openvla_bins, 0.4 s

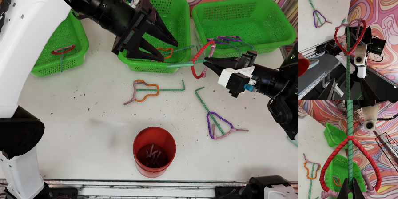R 145 -90 505, -88 -38 29, 23 -87 -43, 7. L 31 -101 419, 81 43 39, 58 -56 -59, 38. Camera 690, 3 -45 -89

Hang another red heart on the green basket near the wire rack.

128 129 129 128 128 128 15 128 128 128 128 129 127 107
